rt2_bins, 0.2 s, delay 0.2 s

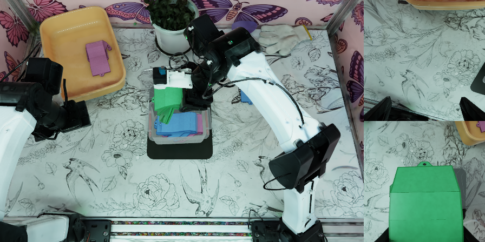R 335 0 216, -3 46 -89, 100 6 -1, 64. L 269 305 174, 15 5 -99, 34 -94 0, 91. Camera 5 5 864, 38 0 -93, 0 -100 1

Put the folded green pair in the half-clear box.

0 129 131 111 112 126 128 114 128 128 128 128 128 128 0
